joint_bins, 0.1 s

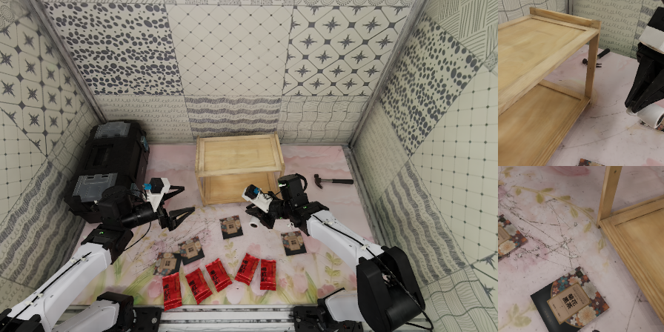R joints 25 79 48 -14 -36 -34, 291 -69 157, 29 77 -57, 94 -33 3, 12. L joints -9 58 32 11 50 10, 279 129 243, 48 -86 -16, -87 -50 6, 86. Camera -104 -49 882, 63 -2 -78, -1 -100 2

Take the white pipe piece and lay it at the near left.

127 126 123 143 116 136 16 127 130 129 130 134 129 235
